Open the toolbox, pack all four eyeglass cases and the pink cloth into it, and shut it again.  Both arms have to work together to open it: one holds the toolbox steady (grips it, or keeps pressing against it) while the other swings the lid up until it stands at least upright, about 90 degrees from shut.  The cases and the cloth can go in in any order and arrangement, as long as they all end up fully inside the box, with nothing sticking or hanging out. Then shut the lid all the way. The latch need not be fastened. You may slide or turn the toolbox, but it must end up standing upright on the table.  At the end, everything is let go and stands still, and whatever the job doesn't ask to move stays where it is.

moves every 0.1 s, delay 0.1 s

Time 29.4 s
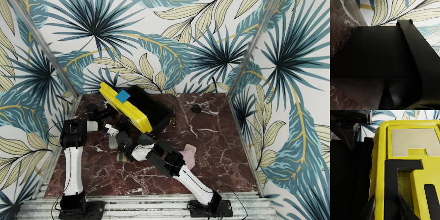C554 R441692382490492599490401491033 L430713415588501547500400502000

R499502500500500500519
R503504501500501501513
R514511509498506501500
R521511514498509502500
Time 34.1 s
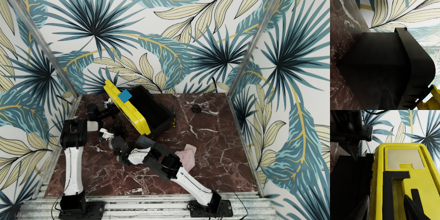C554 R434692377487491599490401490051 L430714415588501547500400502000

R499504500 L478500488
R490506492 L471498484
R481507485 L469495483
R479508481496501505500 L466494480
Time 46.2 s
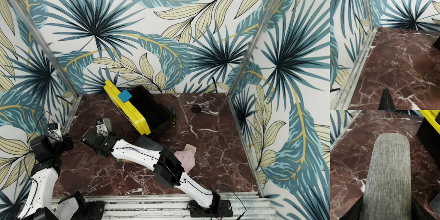C554 R420693349471568567593504536061 L373688349485549586598500517000

R505422489508497507490
R511413488509497508490
R517409489509496508490
R515424492508498507490
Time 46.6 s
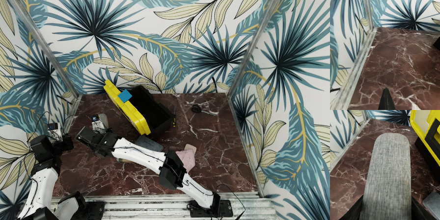C554 R422678346466565569591504541061 L373688349485549586598500517000

R521419495508497508490
R527416496508496507490
R523431497507497506490
R531425503506496508490
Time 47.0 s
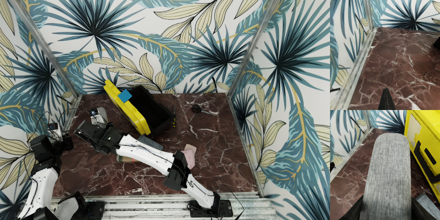C554 R426662344463561570589504545061 L373688349485549586598500517000

R539425508506496508490
R533438508505497507490
R540435513505496508490
R543435515505495507490
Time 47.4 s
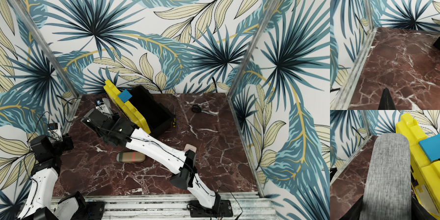C554 R435651348461559571589503546061 L373688349485549586598500517000

R545442517504494506490
R545446519504495507490
R542452517504494506490
R527461507504494506490
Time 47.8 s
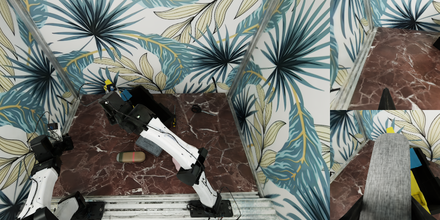C554 R449640358459558570588504548061 L373688349485549586598500517000

R525469508503494505490
R527472512503494505490
R533472516503494505490
R528471512503495506490
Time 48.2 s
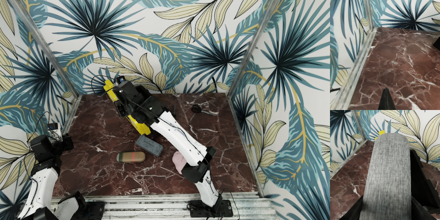C554 R458639364457560568586504551061 L373688349485549586598500517000

R527473512504495506490
R525478513504494506490
R527481516504493505490
R520476513506495506490
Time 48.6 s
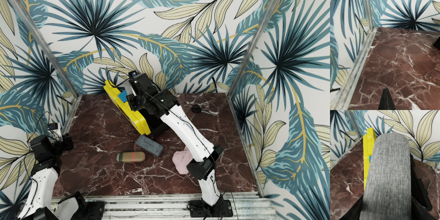C554 R468641371458564565585504552061 L373688349485549586598500517000

R518477515507495507490
R517481516507494507490
R520485519506493507490
R516480516507495507490
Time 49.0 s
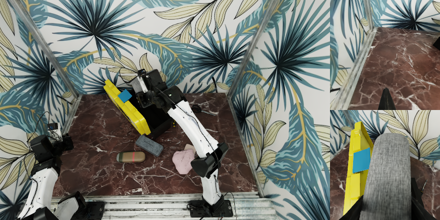C554 R476646378457566562584505553061 L373688349485549586598500517000

R512484516508495506490
R506490515508493506490
R505498517507492505490
R504490514508494506490
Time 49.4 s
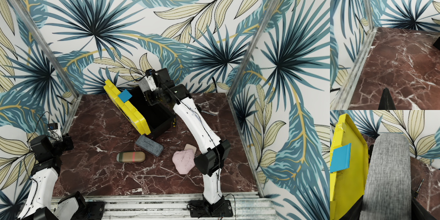C554 R481654384457568559583505555061 L373688349485549586598500517000

R502490516509495506490
R497497516509494505490
R495506517507494504490
R494499513507495505490
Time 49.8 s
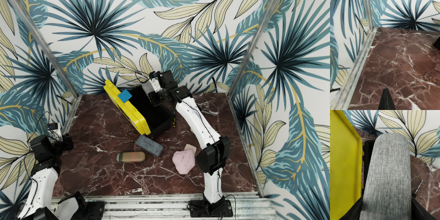C554 R484661388456569557582504558061 L373688349485549586598500517000

R492502516507496505490
R488511517506495504490
R485522519505495502490
R487516516505496502490
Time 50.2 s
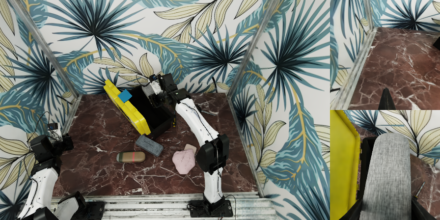C554 R483668391455569557580503560061 L373688349485549586598500517000

R485516515505496502490
R482515515505496503490
R479517516506496503490
R482514514505497503490
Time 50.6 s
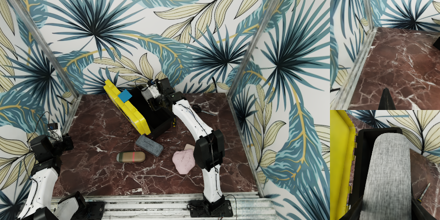C554 R481679395456571555579502561061 L373688349485549586598500517000

R482512511504497502490
R481505509505497503490
R481502509506497503490
R482501509506497503490
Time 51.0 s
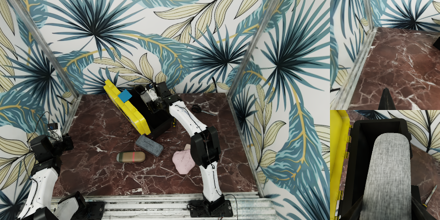C554 R478687396456573553578502562061 L373688349485549586598500517000

R485500508505498503490
R486500507505498503490
R487498506505498503490
R487497506505498502490
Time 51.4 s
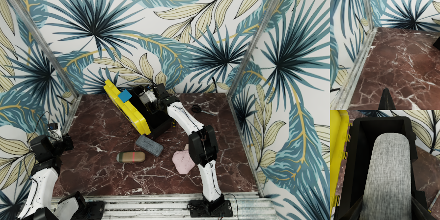C554 R477690397456573553578502563061 L373688349485549586598500517000

R487498506505498502490
R487498506504498502490
R488495506505499503490
R489491506505499503490
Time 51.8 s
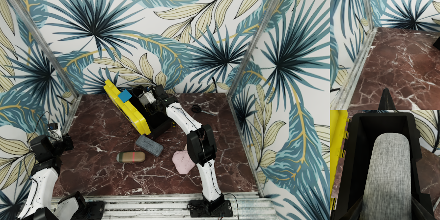C554 R476694398457574552577501563061 L373688349485549586598500517000

R489487506505499504490
R490486505505499504490
R490486505505499504490
R490486505505499504490
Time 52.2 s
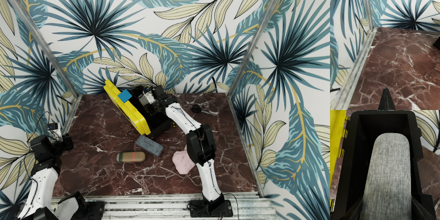C554 R475694398457574552577501563061 L373688349485549586598500517000

R491487504505499504490
R493489504504499503490
R496491503503499502490
R499494501
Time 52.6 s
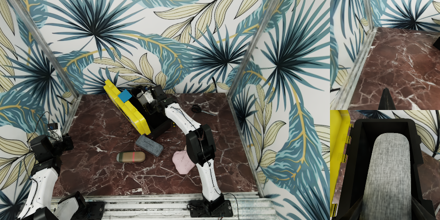C554 R473692399455571555577500564061 L373688349485549586598500517000

R499495500
R499496500
R500496500
R500497499
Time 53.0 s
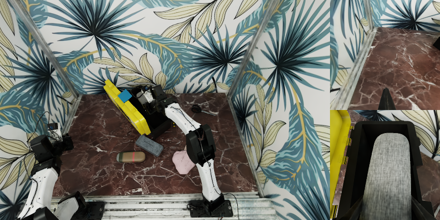C554 R473691399455570555577500564061 L373688349485549586598500517000

R500498499
hold
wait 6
R495507507
R489515514
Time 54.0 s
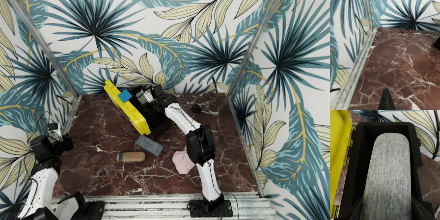C554 R473691399454570555577500564061 L373688349485549586598500517000

R483525520
R481539520
R481551518496500498490
R481552518497500498490
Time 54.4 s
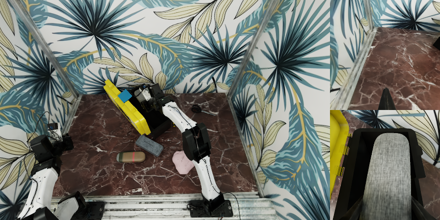C554 R468697406453569555576500565061 L373688349485549586598500517000

R486536513
R488534512
R488536513
R488533514
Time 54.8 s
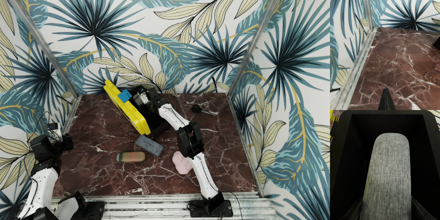C554 R464707410453570554576500565061 L373688349485549586598500517000

R490541511
R492542508
R493534507
R494531506
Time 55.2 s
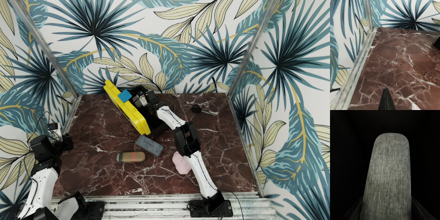C554 R462717412453570554576500565061 L373688349485549586598500517000

R495526505
R495524505
R496525504
R497526502
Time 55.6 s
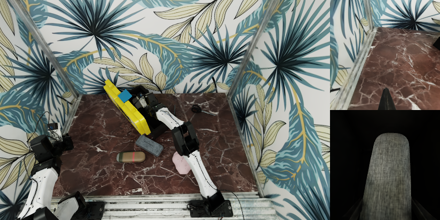C554 R461721413453569555576500565061 L373688349485549586598500517000

R497525502
R497523502
R498524501
R498524501
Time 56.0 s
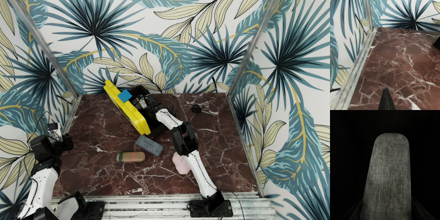C554 R461724414453569554576500565061 L373688349485549586598500517000

R498520501
R498519501
R498518500
R498518500
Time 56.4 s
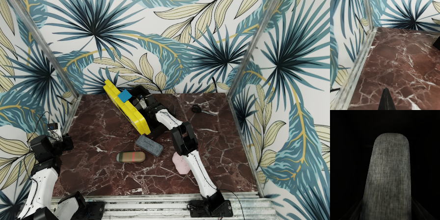C554 R461725414453569554576500565061 L373688349485549586598500517000

R499517500
R498517500
R499516500
R499511499
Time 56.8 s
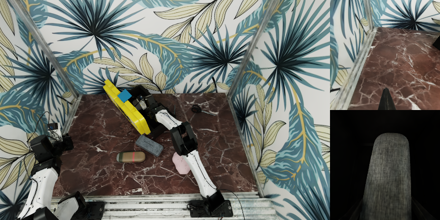C554 R460728414453570554576500565061 L373688349485549586598500517000

R500504499
R501504499
R501504499
R501504499
R501504499
R501504499
R501504499
R501504499
R501504499
R501504499
R501502499499500500514
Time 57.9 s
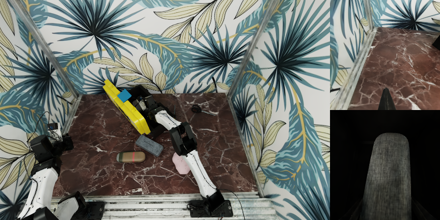C554 R460728414453569555576500565061 L373688349485549586598500517000

R501502499500500500508
R500501499500500500505
R500497499
R501484497
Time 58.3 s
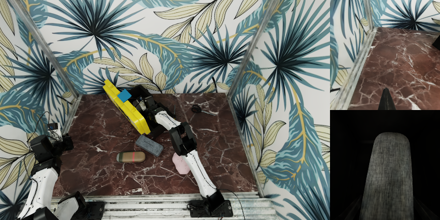C554 R460729414453569556577500564069 L373688349485549586598500517000

R503473496
R505454494
R507435493
R506416494
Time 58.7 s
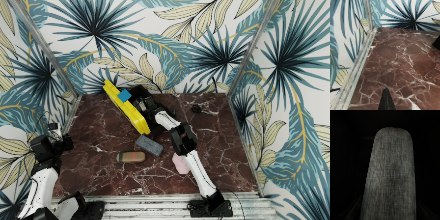C554 R461730412455572552576501564069 L373688349485549586598500517000

R504418497504500502500
R505416497504500503500
R508430492
R511439489
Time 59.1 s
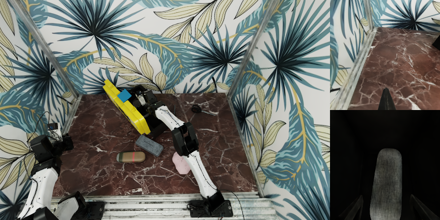C554 R460712413454569555577500564069 L373688349485549586598500517000

R514445487500498500500
R515446487
R519447486502497502500
R521449484503497502500
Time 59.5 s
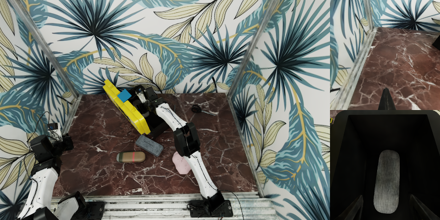C554 R462705410454571554576500564069 L373688349485549586598500517000

R525454480503495502500
R528455482504495502500
R532455478505494503500
R534453475506493503500
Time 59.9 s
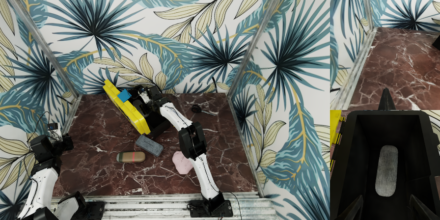C554 R470701404454572551575501566069 L373688349485549586598500517000

R525457480506493504500
R523457479507492504500
R525462475506491504500
R526470471504492503500
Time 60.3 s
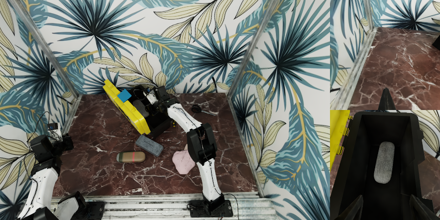C554 R477696397451571550572501570069 L373688349485549586598500517000

R528468470505492503500
R528467468507491503500
R528469464506490503500
R527471461506490503500
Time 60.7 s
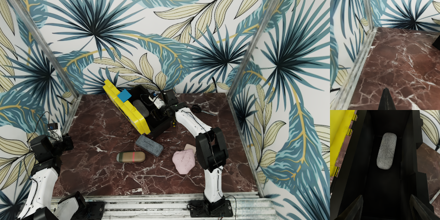C554 R487694388448571548568500573069 L373688349485549586598500517000

R525474460507490503500
R524478457506490502500
R521481455506490502500
R518483455506490502500
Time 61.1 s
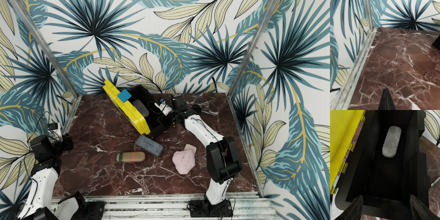C554 R494692376445570546563499578069 L373688349485549586598500517000

R517486453506489501500
R511486466505491502500
R509488465505491501500
R507492461504491501500
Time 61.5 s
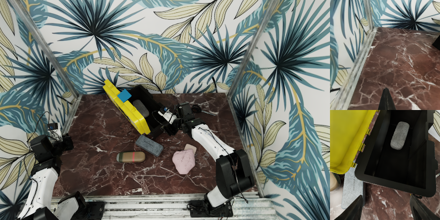C554 R498692365442569544557496582069 L373688349485549586598500517000

R507497451503491500500
R505493461504492500500
R498493461504491500500
R492497459503491498500
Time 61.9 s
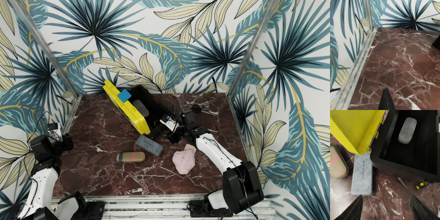C554 R500693355441569542553494584069 L373688349485549586598500517000

R490503451502490497500
R494500463502493498500
R492501467502494496500
R486502468501495495500
